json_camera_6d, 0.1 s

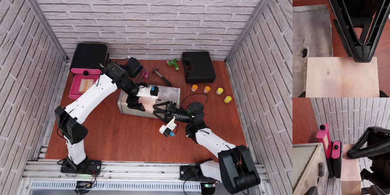R 46 59 818, -97 -20 14, -1 -54 -84, 58. L -7 23 817, 52 53 67, -24 85 -48, 72. Camera 961, 1 -48 -88
{"right": {"position": [0.046, 0.059, 0.818], "rotation": [-0.243, 0.820, -0.519, -0.007, -0.536, -0.844], "gripper": 0.058}, "left": {"position": [-0.007, 0.023, 0.817], "rotation": [0.819, -0.087, -0.567, -0.239, 0.846, -0.476], "gripper": 0.072}}

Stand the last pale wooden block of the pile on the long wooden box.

{"right": {"position": [0.032, 0.046, 0.815], "rotation": [-0.264, 0.831, -0.489, 0.001, -0.507, -0.862], "gripper": 0.059}, "left": {"position": [-0.004, 0.025, 0.813], "rotation": [0.809, -0.091, -0.581, -0.251, 0.840, -0.481], "gripper": 0.055}}
